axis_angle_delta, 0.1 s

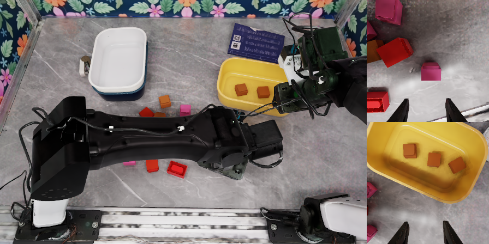R 278 -250 143, 40 8 -91, 19 -98 -1, 44. L 139 -93 76, 23 -8 -97, -36 -93 0, 49. Camera -90 -6 701, 48 1 -88, 1 -100 -1

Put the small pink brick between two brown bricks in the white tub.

right position: 0.0 0.0 0.0; rotation: -0.70 -0.02 -0.72 0.2; gripper: 4.3
left position: -0.1 -0.1 -0.1; rotation: 0.20 0.82 -0.54 1.0; gripper: 5.0
